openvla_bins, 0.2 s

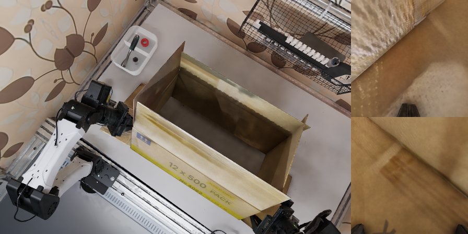R 271 275 830, -40 -44 80, -49 84 21, 91. L -129 25 887, 74 23 63, 48 -83 -27, 0. Camera 1065, -1 -21 -98

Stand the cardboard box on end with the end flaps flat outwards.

133 124 130 127 133 127 254 128 121 131 130 124 125 0
